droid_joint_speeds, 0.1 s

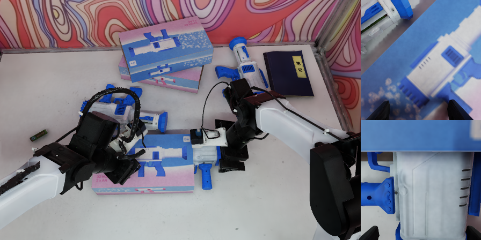R joints 18 112 76 -50 -17 -72, 332 -147 41, -4 30 -95, 100 0 -5, 92. L joints -31 89 52 -22 8 13, 307 99 83, 36 -36 -86, -71 -70 0, 65. Camera 20 -17 795, 49 -3 -87, -3 -100 2

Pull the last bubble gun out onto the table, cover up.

[0.04, 0.09, 0.02, 0.03, 0.01, 0.00, 0.00, 0.01, 0.03, -0.03, 0.06, 0.00, 0.01, 0.30]
